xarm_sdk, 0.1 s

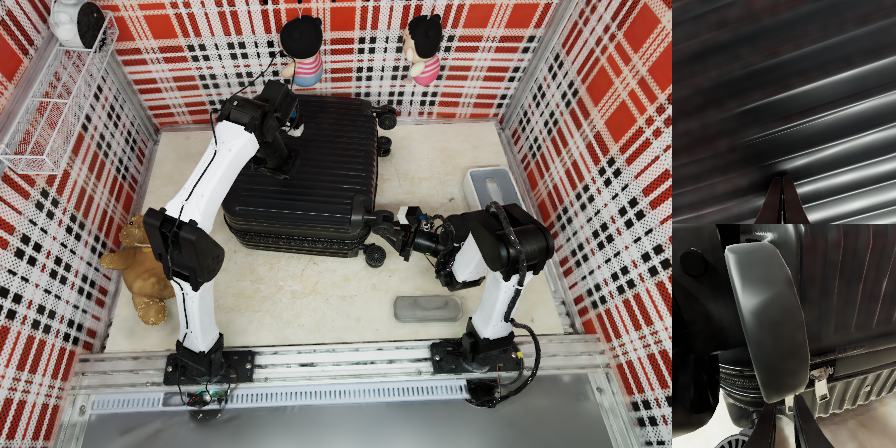R 298 -109 101, 42 90 -8, 91 -42 -2, 15. L 385 119 231, 25 -12 -96, -44 -90 -1, 0. Camera -166 17 930, 50 -1 -86, -4 -100 -1
right.set_servo_cartesian([298.4, -108.9, 101.3, -167.3, -85.1, 52.2])
right.set_gripper_position(139)
left.set_servo_cartesian([384.6, 118.9, 231.1, -179.7, -16.1, -26.1])
left.set_gripper_position(0)

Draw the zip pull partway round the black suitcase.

right.set_servo_cartesian([301.4, -107.7, 101.3, -162.6, -85.4, 47.0])
right.set_gripper_position(147)
left.set_servo_cartesian([369.3, 125.4, 206.3, -179.7, -10.9, -26.0])
